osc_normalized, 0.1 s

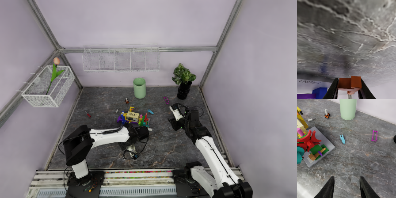R 291 -211 187, 68 41 -61, 52 -86 1, 44. L 193 96 46, 25 34 -91, -60 79 13, 28. Camera -117 -55 878, 63 -1 -77, -2 -100 0

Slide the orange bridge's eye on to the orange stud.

[0.000, 0.000, 0.000, 0.000, 0.000, 0.000, 0.05, -0.003, -0.001, 0.001, 0.000, 0.000, 0.000, 1.00]
